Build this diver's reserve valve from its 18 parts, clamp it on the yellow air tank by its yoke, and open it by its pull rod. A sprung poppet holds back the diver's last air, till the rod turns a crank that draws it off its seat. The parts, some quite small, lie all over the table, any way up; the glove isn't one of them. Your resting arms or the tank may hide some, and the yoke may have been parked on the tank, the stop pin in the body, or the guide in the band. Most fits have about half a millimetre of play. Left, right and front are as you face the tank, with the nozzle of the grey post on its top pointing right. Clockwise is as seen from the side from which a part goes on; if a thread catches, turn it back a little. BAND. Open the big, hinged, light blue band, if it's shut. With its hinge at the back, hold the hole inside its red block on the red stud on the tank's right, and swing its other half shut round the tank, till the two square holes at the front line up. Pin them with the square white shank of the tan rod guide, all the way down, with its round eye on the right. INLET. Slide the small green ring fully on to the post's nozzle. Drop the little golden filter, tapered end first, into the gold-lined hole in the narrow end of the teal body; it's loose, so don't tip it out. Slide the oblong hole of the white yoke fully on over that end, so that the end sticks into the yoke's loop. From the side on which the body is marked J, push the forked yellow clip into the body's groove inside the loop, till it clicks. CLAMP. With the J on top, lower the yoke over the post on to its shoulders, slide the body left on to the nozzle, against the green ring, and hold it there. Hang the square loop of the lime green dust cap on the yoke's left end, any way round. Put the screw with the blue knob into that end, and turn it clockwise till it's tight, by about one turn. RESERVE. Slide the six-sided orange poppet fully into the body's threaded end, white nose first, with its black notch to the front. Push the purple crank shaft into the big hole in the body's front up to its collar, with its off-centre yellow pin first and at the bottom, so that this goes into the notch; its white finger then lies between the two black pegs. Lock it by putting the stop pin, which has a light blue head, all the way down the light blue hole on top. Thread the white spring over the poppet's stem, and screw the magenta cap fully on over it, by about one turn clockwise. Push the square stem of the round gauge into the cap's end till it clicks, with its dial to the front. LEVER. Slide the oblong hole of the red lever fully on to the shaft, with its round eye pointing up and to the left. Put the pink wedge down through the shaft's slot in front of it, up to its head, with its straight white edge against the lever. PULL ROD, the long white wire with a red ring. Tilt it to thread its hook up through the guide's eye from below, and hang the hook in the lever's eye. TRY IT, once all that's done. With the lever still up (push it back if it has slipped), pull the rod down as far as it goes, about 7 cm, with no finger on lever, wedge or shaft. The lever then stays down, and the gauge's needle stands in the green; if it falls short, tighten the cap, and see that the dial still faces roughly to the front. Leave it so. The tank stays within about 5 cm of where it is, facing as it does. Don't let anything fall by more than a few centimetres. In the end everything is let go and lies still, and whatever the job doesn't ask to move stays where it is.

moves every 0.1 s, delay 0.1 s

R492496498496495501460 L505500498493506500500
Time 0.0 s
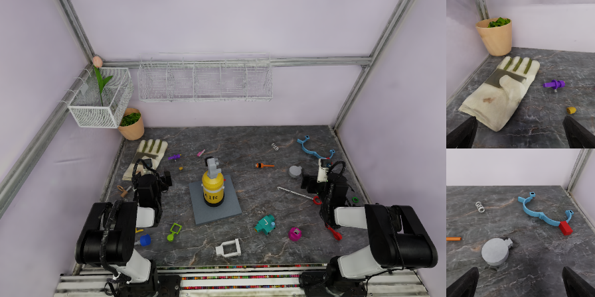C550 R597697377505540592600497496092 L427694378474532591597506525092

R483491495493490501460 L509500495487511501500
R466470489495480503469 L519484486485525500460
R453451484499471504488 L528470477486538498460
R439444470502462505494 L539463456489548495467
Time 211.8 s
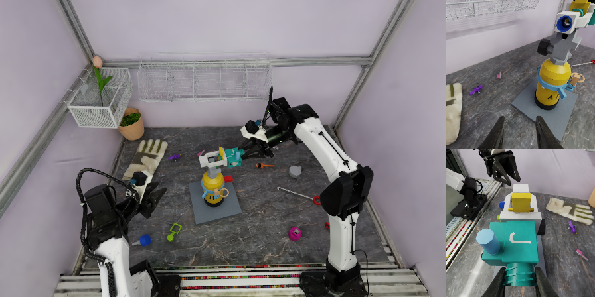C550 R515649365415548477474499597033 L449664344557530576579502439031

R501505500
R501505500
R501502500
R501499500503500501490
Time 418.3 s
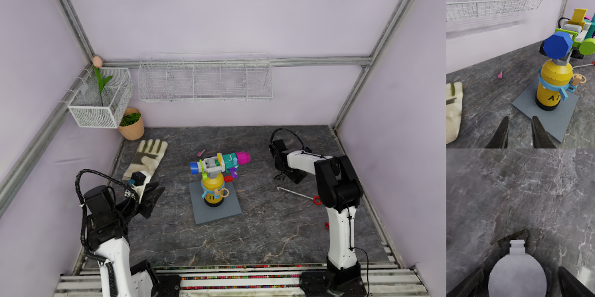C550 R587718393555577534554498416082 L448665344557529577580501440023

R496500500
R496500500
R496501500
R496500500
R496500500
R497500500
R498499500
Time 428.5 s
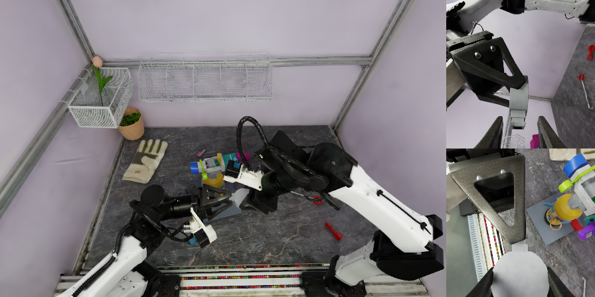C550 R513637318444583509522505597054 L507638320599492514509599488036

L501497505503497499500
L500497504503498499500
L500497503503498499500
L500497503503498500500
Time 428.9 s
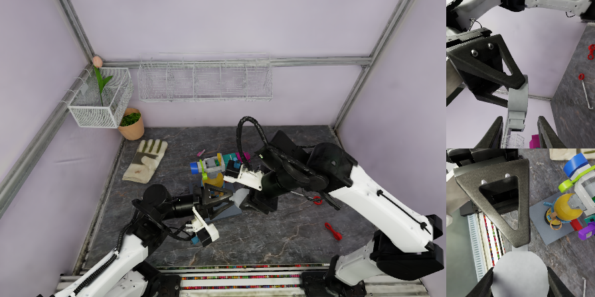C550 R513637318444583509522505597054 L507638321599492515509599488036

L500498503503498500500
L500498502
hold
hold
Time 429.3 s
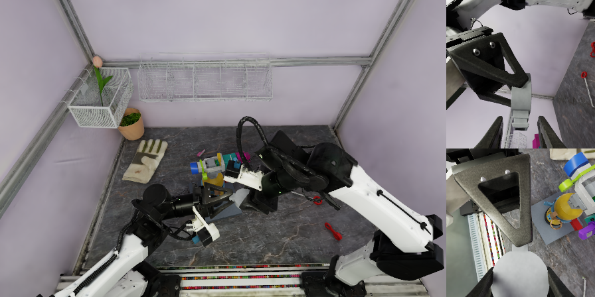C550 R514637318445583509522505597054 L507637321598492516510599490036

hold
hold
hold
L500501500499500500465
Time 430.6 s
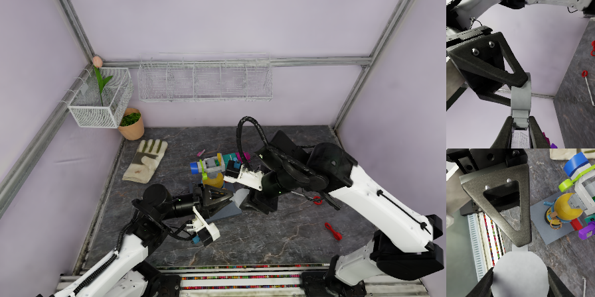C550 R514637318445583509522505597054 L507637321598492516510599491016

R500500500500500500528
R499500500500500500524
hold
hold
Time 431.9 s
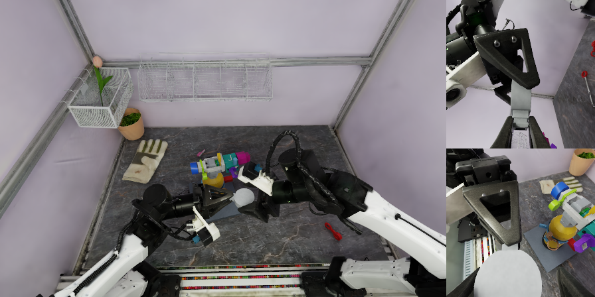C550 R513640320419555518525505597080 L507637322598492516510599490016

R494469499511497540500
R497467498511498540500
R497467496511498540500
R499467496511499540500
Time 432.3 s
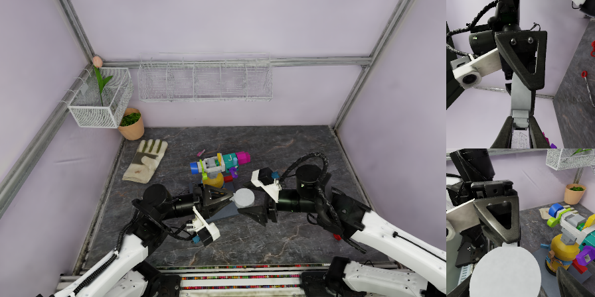C550 R512641321406527521523507597080 L507637322598492516510599490016

R501468494512498539500
R503469491512498538500
R504471491511497534500
R503477492510497530500
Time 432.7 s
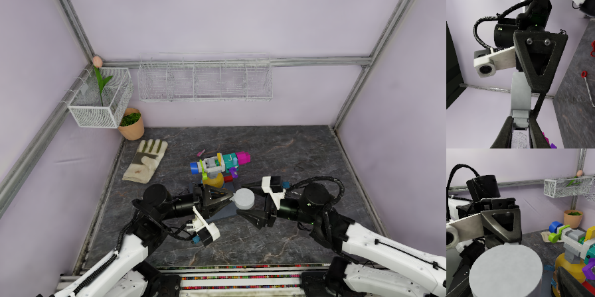C550 R511641321403497522522508597080 L507638322598492516510599490016

R503478492508498522500
R505477491506498516500
R506475491506498512500
R506482493504499508500
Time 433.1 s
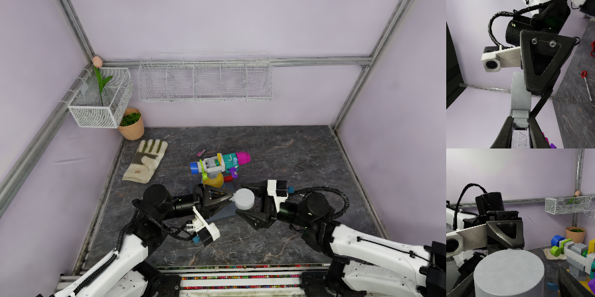C550 R511639320404480520519506598080 L507638322598492516510599490016

R504489494503499505500
R503493494502499504500
R503495495501499503500
R502498496
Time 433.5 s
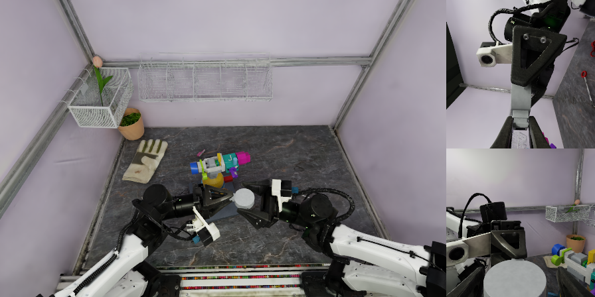C550 R512636319405475519519504598080 L507638322598492516510599490016

R501500498
hold
R500502500
R500502501
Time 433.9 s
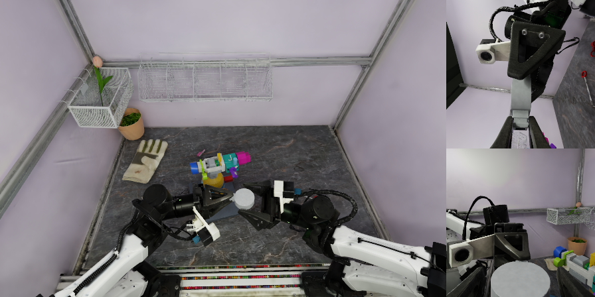C550 R512635318405473518518504598080 L507638322598492516510599490016

hold
R500502501
R500502501
hold
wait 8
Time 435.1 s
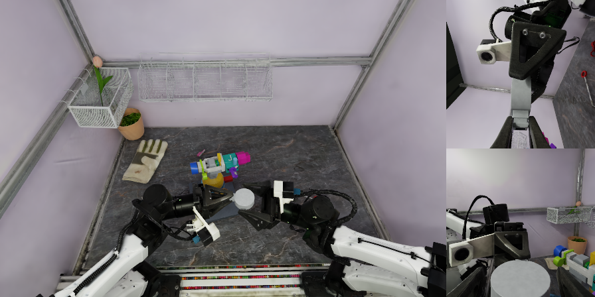C550 R512636318405474518518504598080 L507638322598492516510599490016

hold
R501500500500503501500
R501500500500506502500
R502500500500509502500
R502498501500511503500
R503497503501509502500
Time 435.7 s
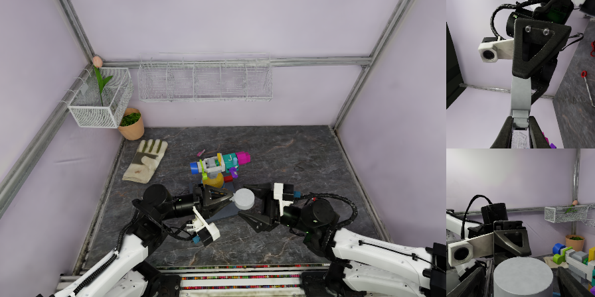C550 R512636317406473523522506597080 L507638322598492516510599490016

R502498505501507501500
R501499505501504501500
R500500503
R500500501502501500460
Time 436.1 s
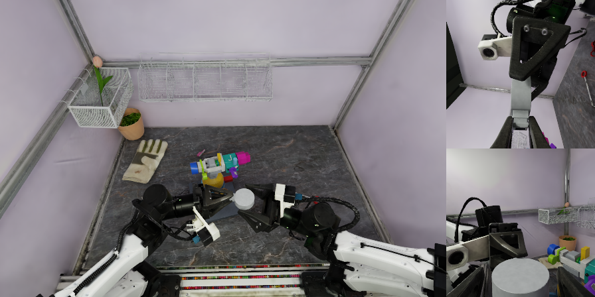C550 R513636318408472528527507596080 L507638322598492516510599490016

R499499501502501500460
R499499500502501500460
R500499500502501500460
R500499501501501500460
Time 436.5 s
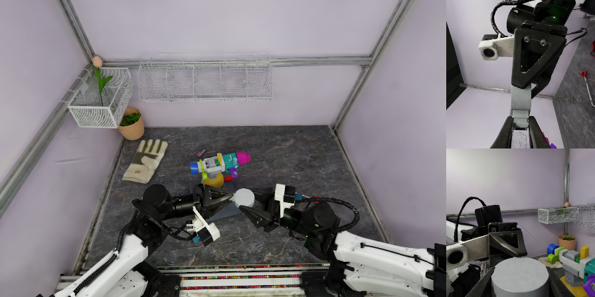C550 R513636318408472528528506596053 L507638321598492516510599491016

R500499501501501500460
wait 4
L500500500499500500518
L500500500499500500518
L500500500499500500515
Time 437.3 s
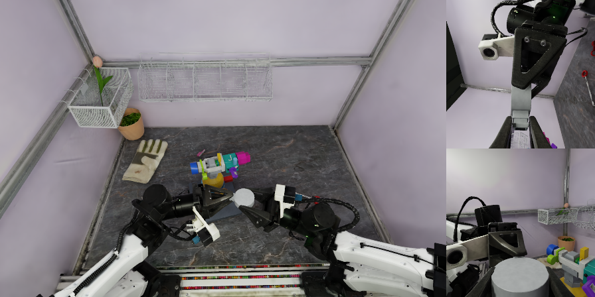C550 R513636319408472529529505596053 L507637321598492516510599491024

R500498498
R500497497
R500497496
R500497497 L493503499
R500497497 L488505498499501501500
R500497497 L485507496
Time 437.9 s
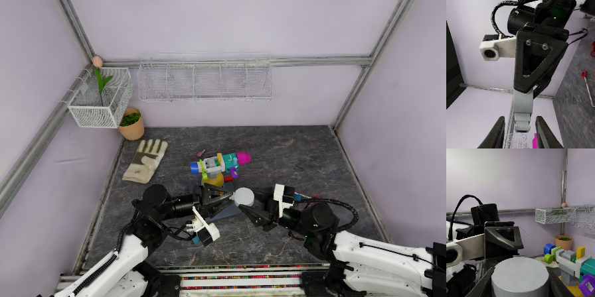C550 R513637319409472530530505595053 L507638321598492517510599490032

R500497497 L488507496
R500498498 L490505495
L491503497
L491500498500501500500
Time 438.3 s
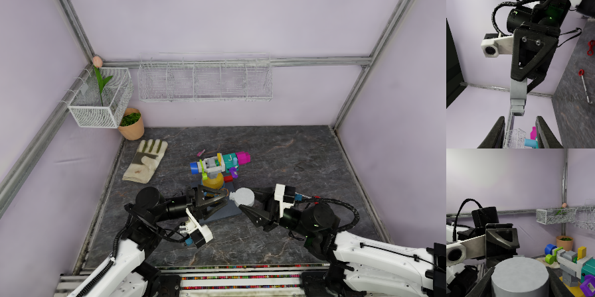C550 R513636319409472530529505595053 L503639321598492517510599490032

L491500498
L491501498501500500500
L492501499
L495501499
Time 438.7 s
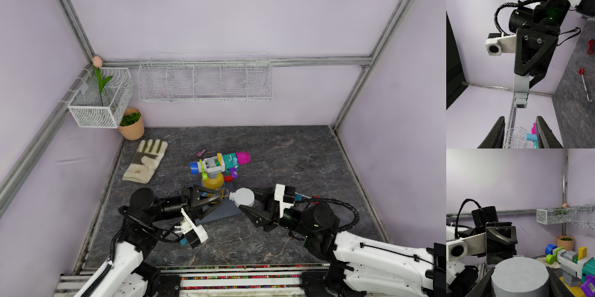C550 R513636319409472529529505596053 L500638320598491517510599491032

L498501499
hold
hold
hold
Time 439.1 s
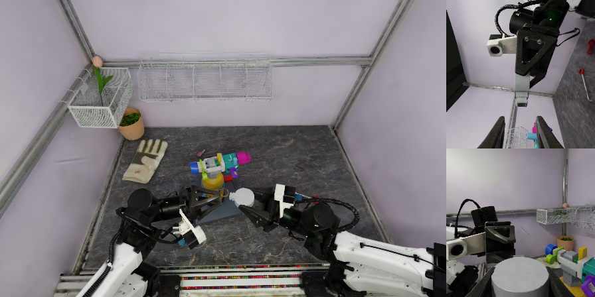C550 R513636319409472529529505596053 L499638320598491516510599491032

hold
hold
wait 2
R498501511496499496490
R495503522491498492490
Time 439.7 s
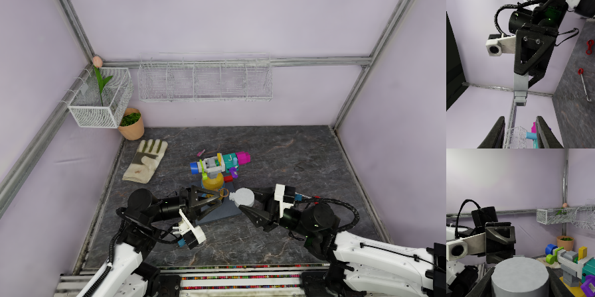C550 R513636319408472529529506596053 L499638320598492516510599491032

R501503546484500489490
R507508562478501486490
R517514571470502485490
R523520570464500484490
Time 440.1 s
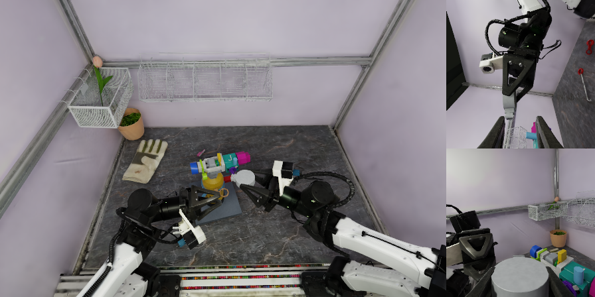C550 R515632335408482536534514593053 L499638320598492516510599491032

R532527565455498487490
R539532560447497490490
R539539546441495495490
R535543533439493500490
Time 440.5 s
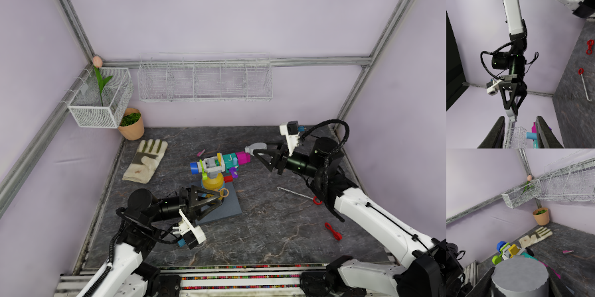C550 R528632361411505544542542580053 L499638320598491516510599491032

R527546516438492504490
R521545507437491507490
R513540498438491509490
R509534494440492511490
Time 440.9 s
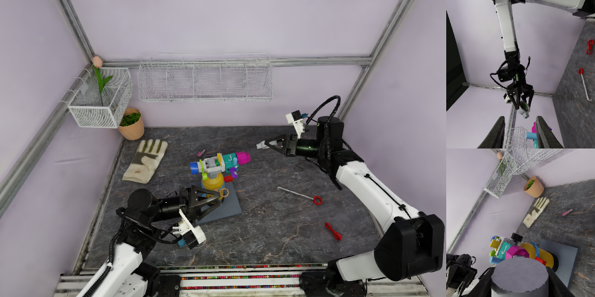C550 R538643372409525533538580546053 L499638320598491516510599491032

R507528492442493512490
R506522493444495514490
R502515495450496514490
R497510497455497514490
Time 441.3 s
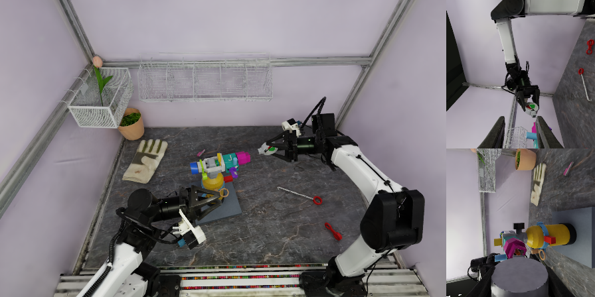C550 R540651373405528515528596500053 L499638320598491516510599491032

R491508494462497512490
R487509492467498510490
R485507490476498508490
R483508489484498506490
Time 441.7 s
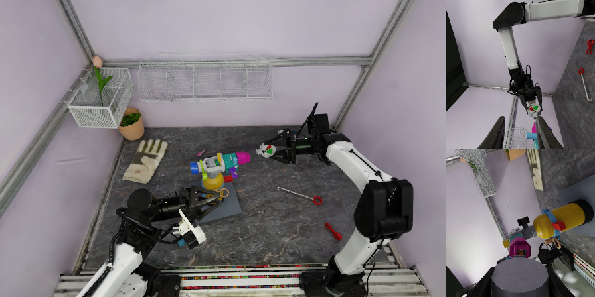C550 R537653373403522507519592467053 L499638320598491516510599491032

R489507491490498504490
R496501494494499503490
R500497496498499503490
R501498495498499502490
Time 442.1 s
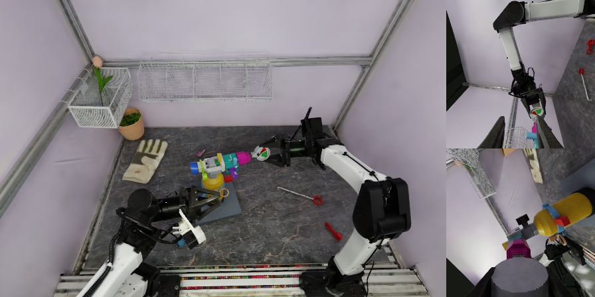C550 R534656372402521504517589457053 L499638320598491516510599491032

R501499494
R501500494
R501500494
R501499495
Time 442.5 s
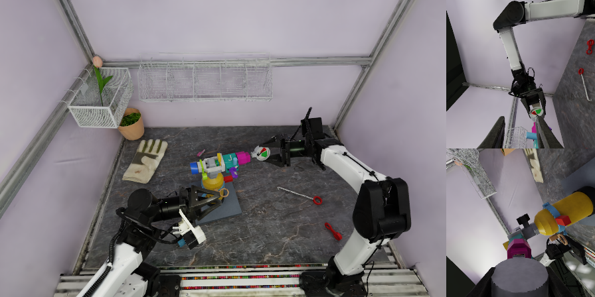C550 R534656372402520504516589456053 L499638320598491516510599491032

R501498497
R501498498
hold
hold
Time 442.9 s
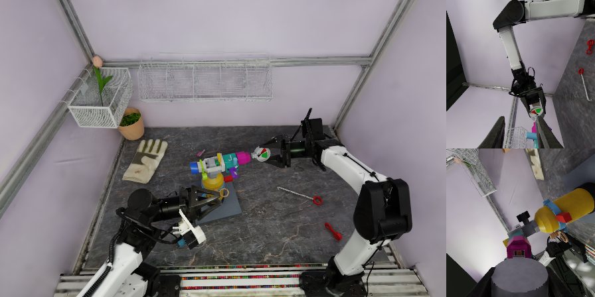C550 R534655371402519503516589456053 L499638320598491516510599491032

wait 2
R498501500502502499490
R496501499504503499490
R497500500504503499490
R496498503504503498490
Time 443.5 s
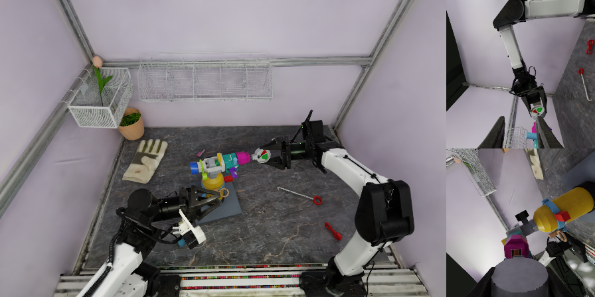C550 R534656369402519503515589456053 L499638320598491516510599491032

R497498505504502498490
R498500505502502498490
R498501504502502498490
R498501504502502498490
